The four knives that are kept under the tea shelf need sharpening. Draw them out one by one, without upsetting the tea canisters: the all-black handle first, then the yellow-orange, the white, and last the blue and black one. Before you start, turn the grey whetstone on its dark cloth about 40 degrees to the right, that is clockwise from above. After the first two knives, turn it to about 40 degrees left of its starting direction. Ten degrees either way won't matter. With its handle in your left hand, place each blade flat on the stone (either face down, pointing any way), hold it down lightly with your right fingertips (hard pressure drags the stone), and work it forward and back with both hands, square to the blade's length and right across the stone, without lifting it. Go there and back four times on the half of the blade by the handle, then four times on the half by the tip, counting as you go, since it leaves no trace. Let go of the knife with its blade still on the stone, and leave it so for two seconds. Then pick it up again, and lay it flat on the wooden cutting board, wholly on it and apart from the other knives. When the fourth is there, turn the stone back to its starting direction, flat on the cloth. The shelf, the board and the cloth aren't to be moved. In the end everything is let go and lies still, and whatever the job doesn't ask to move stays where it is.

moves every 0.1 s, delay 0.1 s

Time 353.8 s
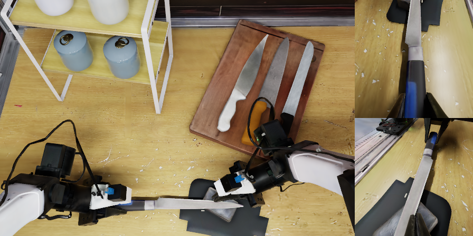C564 R518709298419551472469503595000 L465707290572569504503503400026

R499501510499505498500 L496501509501495501490
R499501507499504498500 L497501508502496501490
R500501504499502498500 L498501507502497501490
R500502502499502497500 L498501506502498501490
R501502501499501497500 L497501505
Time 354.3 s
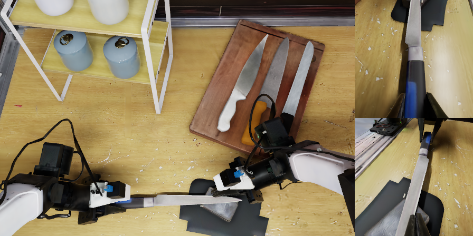C564 R517709300418551475473503596000 L464707291572569506506503400026

R501502501499501497500 L497501505
R501502502 L498501505
R501502501 L498501505
L498501504
L498501503
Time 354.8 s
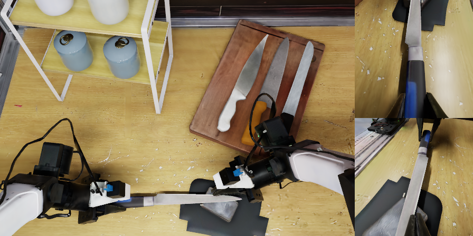C564 R518710301418552476474503597000 L464707292572569507506504400026

L498501502
R501500498 L499501502
R501500497 L499501501
R501500497 L499501501
R500500497
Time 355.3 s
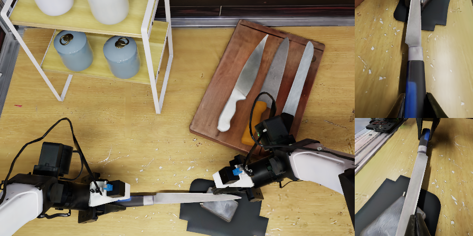C564 R518710302418553477474503597000 L464707292572569508506504400026

R500500497
R500500498
R500500498
R500500498
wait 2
R502490498500502499500
R504479498500504498500
R515469499500506497500 L499501502500499499490
R524464501502508496500 L500502499
R528466505504509495500 L502503493497503497490
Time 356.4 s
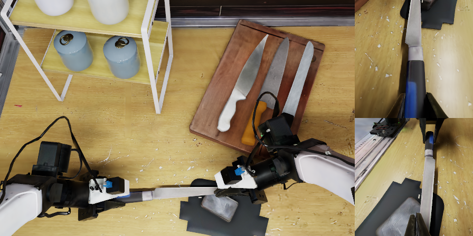C564 R521703299419554477479508597000 L463707295571569513511507401026

R533472507505509494500 L504507490496504495490
R536476506506508494500 L504509490496505493490
R538478508507507494500 L504510489496505493490
R539481507507506494500 L505509488497506493490
R536483506508504494500 L505508487498506494490
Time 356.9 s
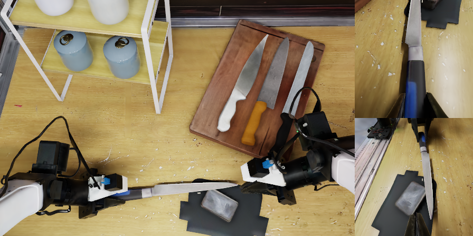C564 R535695299420559487492512599000 L463709296574567512512504401026

R532487504508502495500 L505506486498506495490
R526489503508501495500 L505505486498505496490
R520490504509500496500 L505504485497505496490
R517491505509500496500 L505504485497505497490
R515492507510500496500 L504504485496505497490
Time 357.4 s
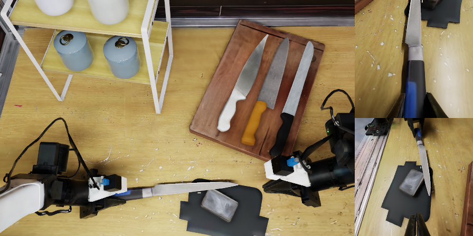C564 R546692298422562491500514599000 L463710297575564512512505401026

R514493508510500496500 L504503485496505497490
R513493509510500496500 L504503484496505497490
R513493509509500496500 L504503484496505497490
R513493509509500496500 L504502485496505498490
R513494509509500497500 L503501488496503498490
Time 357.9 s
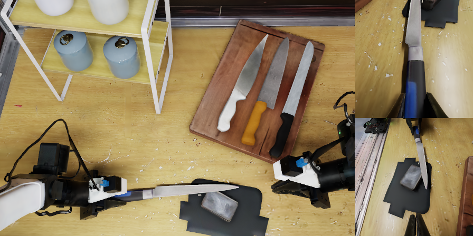C564 R550691298423563493502513599000 L464711296576564510510505401026

R510495508509499497500 L502500492498502499490
R507495508509499497500 L502500495
R504496509509498497500 L501500497
R504496510509499497500
R504496510509499497500
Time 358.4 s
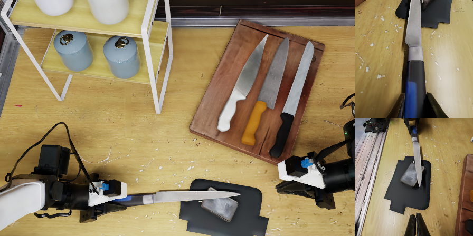C564 R551690297423564493502513599000 L464711293577563507507503400026

R504496510509499497500
R503496509508499498500
R503498508507499499500
R502500505504500499500
R501501503
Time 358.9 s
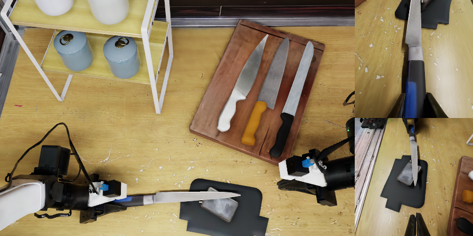C564 R552689299425566497502507600000 L464711293578563507507502400026

hold
hold
hold
hold
hold
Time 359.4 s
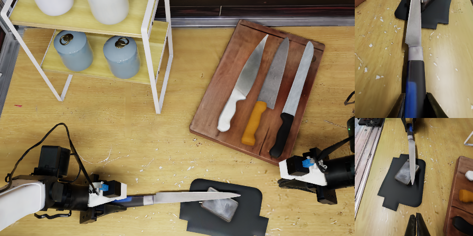C564 R553689300425566498502504600000 L464711293578563507507502400026

L500500501500500500526
L500500501500500500526
L500500501500500500522
L500500502
L500500503
L500500502
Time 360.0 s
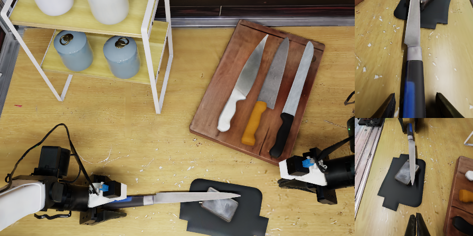C564 R553689300425566498502505600000 L464711293578563507507502400051

L500500502
L500500502
L500500502
L500501502
L500501502
L500502502
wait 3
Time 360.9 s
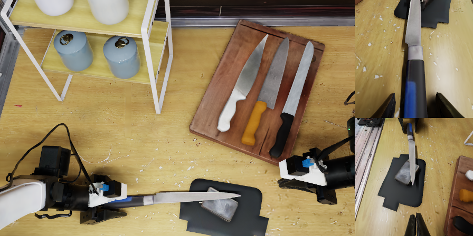C564 R553689300425566498502505600000 L464712293578563507507502400051

hold
hold
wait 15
L500500500500500500460
L500500500500500500460
L500500500500500500469
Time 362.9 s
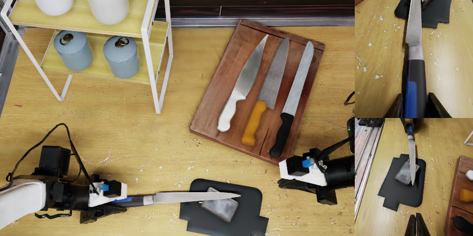C564 R553689300425566498502505600000 L464712293578563507507502400026

L500499500500500500475
L500499500500500500475
L500500500500500500475
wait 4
L501490501
L501480502
L505464507500497500490
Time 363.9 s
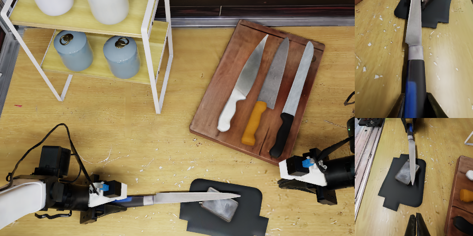C564 R553689300425566498502505600000 L464711293578563506507501400026

L509452514501494500490
L518448523499488499490
L525451530497483499490
L528467535495479499490
L527478542497476499490
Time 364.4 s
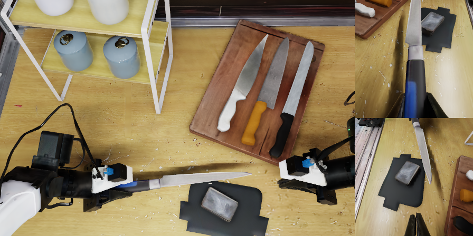C564 R553689300425566498502505600000 L472694299576563514515503401026

L523485545499476499490
L523486551502476499490
L526485557505475500490
L525483555507477499490
L526481557508476499490
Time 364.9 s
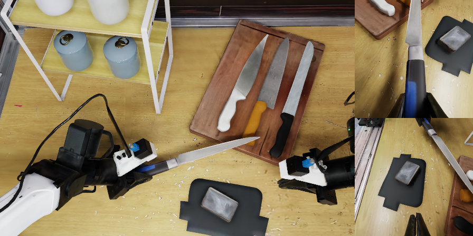C564 R553689300425566498502505600000 L483696309568569525537496407026

L526480559508476499490
L526479556508477499490
L527478556509477498490
L527478556508476498490
L526479553508477498490
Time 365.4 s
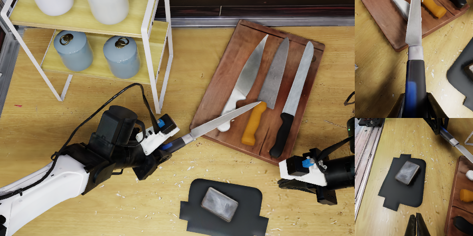C564 R553689300425566498502505600000 L493696322557573538557498418026

L526479554508477498490
L526478554508476498490
L525479551508477497490
L525480549507477497490
L524483547506476498490
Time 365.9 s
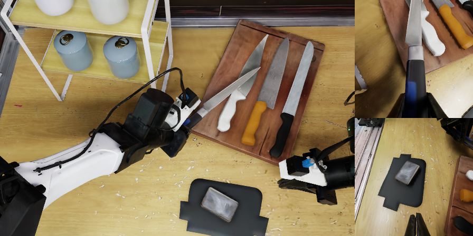C564 R553689300425566498502505600000 L504695336547574549572501430026

L523484545506478498490
L521486542506479498490
L516489537506480498490
L513490534506482498490
L511490529506484498490
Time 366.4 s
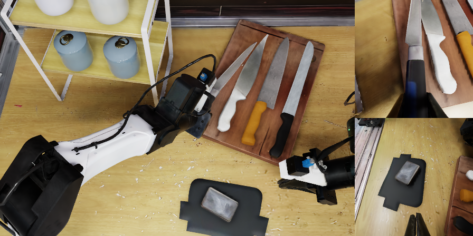C564 R553689300425566498502505600000 L515696349534574557585502447026

L507488523507488497490
L506487521507489497490
L506487520507490497490
L509487521508491497490
L509488520508492498490
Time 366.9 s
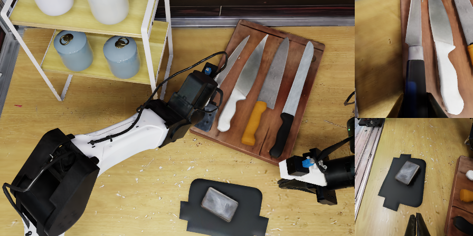C564 R553689300425566498502505600000 L517698353529575560589502455026

L509488519508492498490
L509488520508492498490
L508487519508492497490
L506486517508493497490
L504484515507494497490
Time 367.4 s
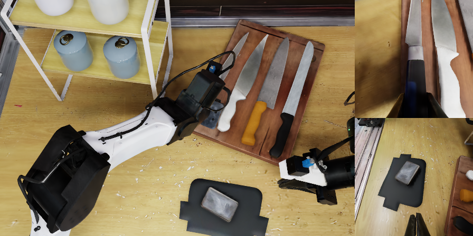C564 R553689300425566498502505600000 L519699355526575561591502458026

L504483514508495497490
L505483514508495497490
L504484514508495498490
L505485513507496497490
L504488510506498497490
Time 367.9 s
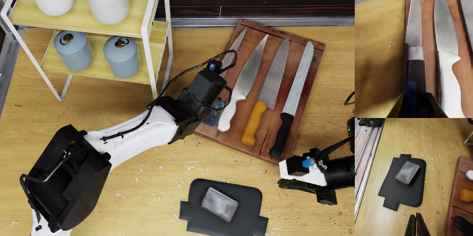C564 R553689300425566498502505600000 L519698356525573563592503461026

L503493506504499498490
L501497503
hold
hold
hold
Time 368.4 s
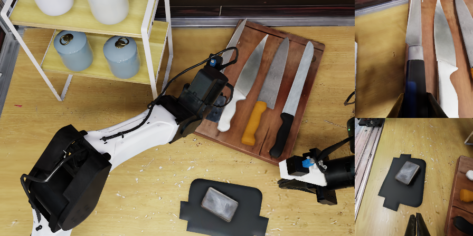C564 R553689300425566498502505600000 L520695359525569567593503462026

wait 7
L501511499
L502518500500500500490
L502521500
L500524499
L499521498
L500517499501500500490
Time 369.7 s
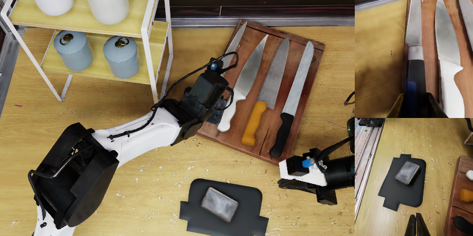C564 R553689300425566498502505600000 L521701359525570567593503462026

L500514499
L500511499
L499511499
L499512499
L498514498
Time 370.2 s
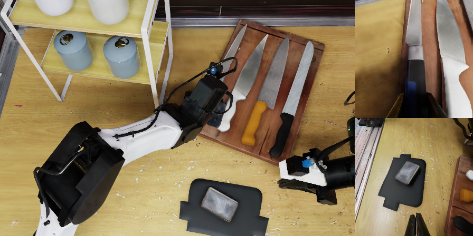C564 R553689300425566498502505600000 L522704359526568568593502462026

L497513498
L497510497
L498507498
L498505498
L497505498
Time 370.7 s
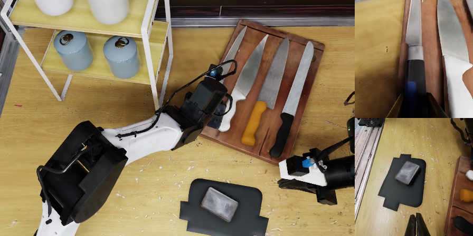C564 R553689300425566498502505600000 L522706359526568568593502462026

L497506498
L497506498
L498504498
L499502499
hold
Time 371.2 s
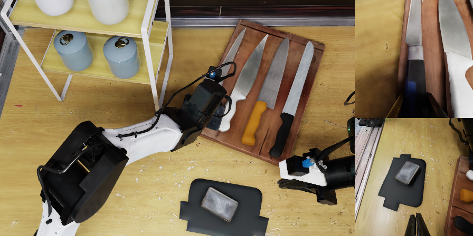C564 R553689300425566498502505600000 L521707359526569568593502462026

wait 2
R500500500500500500540 L500500500500500501514
R500500500500500500540 L500500500500500501514
R500500500500500500540 L500500500500500501512
R500500500500500500537 L499502499
R500500500500500500529 L499502498
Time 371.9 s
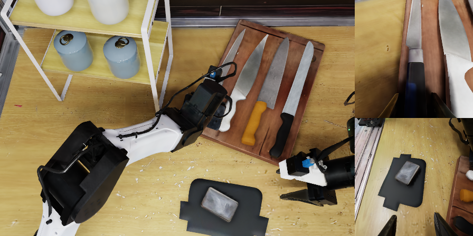C564 R553689300425566498502505600056 L521707359526568569593503463038

R500500500500500500511 L499503498
L499502498
L499502498
L499502498
L500502499
L502501499
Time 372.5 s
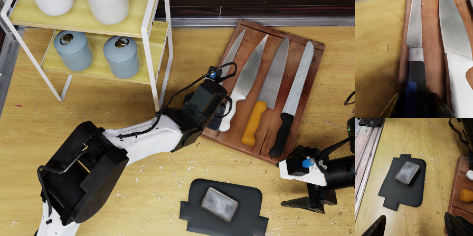C564 R553689300425566498502505600076 L521707359525568568593503463038

R500500500499502497500 L502490498
R501500500499504493500 L501479498
R502501501498506488500 L497467491
R502503502497508484500 L492455484
R504505503496508484500 L491452483
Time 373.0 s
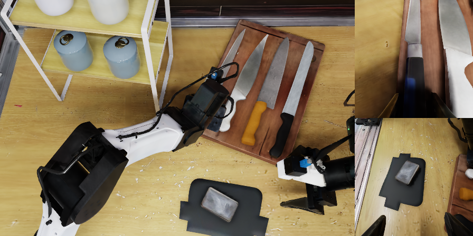C564 R552688299430571499505506600076 L520705356524571566592505462038

R506506506496510483500 L484455477502499497500
R507505508497511482500 L476466472502498498500
R506503509498511481500 L470479467
R500501510499511480500 L467483468
R495500511500512480500 L466482472501498497500
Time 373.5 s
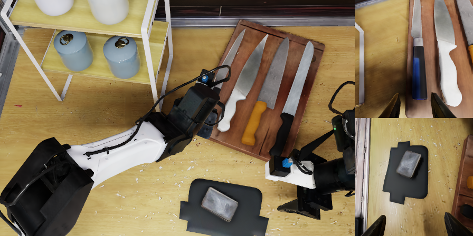C564 R553689297443582498514512598076 L513695347524571567592506461038

R492501512500512481500 L466481475502498496500
R486503512500514481500 L464481480503498496500
R479506513501515481500 L463482483504499495500
R475508513501515482500 L461484486503499495500
R474512514502516482500 L459486489503499495500
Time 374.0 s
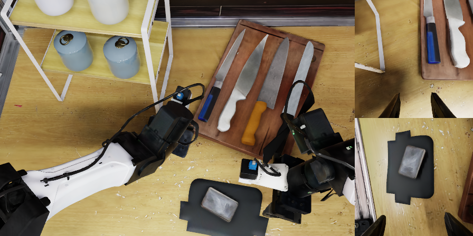C564 R547690293462593495522514596076 L499694335522572566592506462038

R473513516503517482500 L460487491503500495500
R472512515504517483500 L461488492504501495500
R471513515504516484500 L461490494503502496500
R471514515504516485500 L461490495503502496500
R470514513504514486500 L462491496503502496500
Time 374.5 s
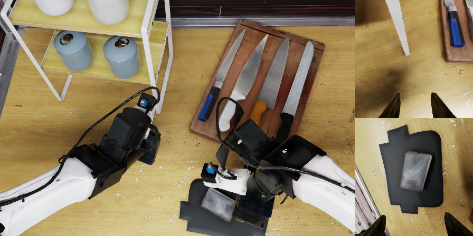C564 R535696291486599492537512592076 L479692332521572566593505465038

R474512512505513488500 L464492497503503496500
R480509511505511490500 L469493498503503497500
R485507512506509492500 L475493499503504497500
R488506511505507493500 L481493498503504497500
R492504509505505495500 L489493498503504497500
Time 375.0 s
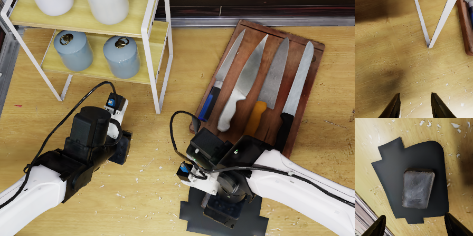C564 R528700292498600493547507588076 L465692332521572567594505466038

R494503509504504496500 L491494498503503497500
R496501509504503498500 L491494498503503497500
R496501510504502498500 L490495499503502497500
R496501509504501499500 L490493499503502497500
R496501509505500499500 L492493499503502497500
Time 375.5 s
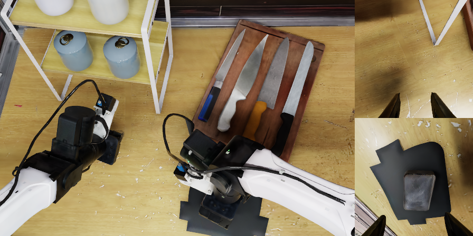C564 R527700292500600493550506587076 L460692332522572566593505464038

R496501508504500499500 L492493499503502497500
R496501506503500500500 L492494498503502497500
R496500505 L494495498502501497500
R498500503 L497495498502501497500
L500495498503501497500
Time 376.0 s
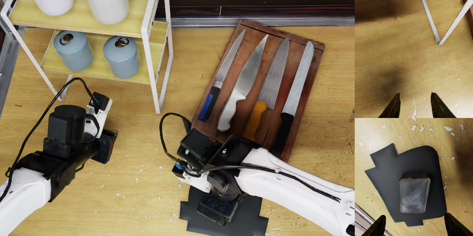C564 R527701293501600496550503587076 L458692332523571566593504464038

L500494498503501497500
L499494498503501498500
L500493499503501497500
L500494500503501498500
L500496501
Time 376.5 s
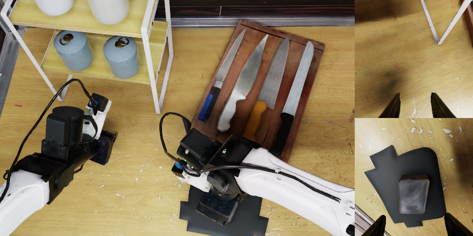C564 R526701294501600496550503587076 L458691332524570567593503463038

hold
hold
hold
hold
hold
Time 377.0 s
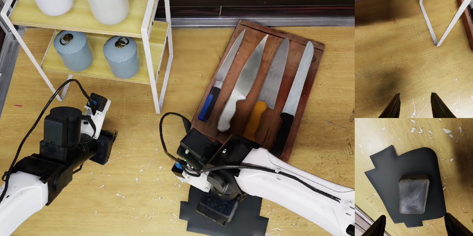C564 R526701294501600496550503587076 L458691332525569568593503462038

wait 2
R500510499500501500500
R499518499500502499500
R500524498
R500520498
R499518497500502499500
R499516498
